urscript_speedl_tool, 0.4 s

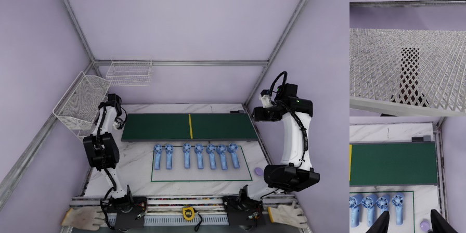R 436 570 468, 0 86 52, 100 0 1, 55. L -448 687 508, -79 61 7, -5 4 -100, 23. Camera 894, 1 78 63, 100 -1 0

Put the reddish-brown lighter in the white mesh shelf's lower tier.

speedl(in_tool([0.000, 0.000, 0.000, 0.00, 0.00, 0.00]), a=5) # right
rq_move(100) # right
speedl(in_tool([0.002, 0.000, 0.000, 0.00, -0.01, 0.01]), a=5) # left
rq_move(227) # left
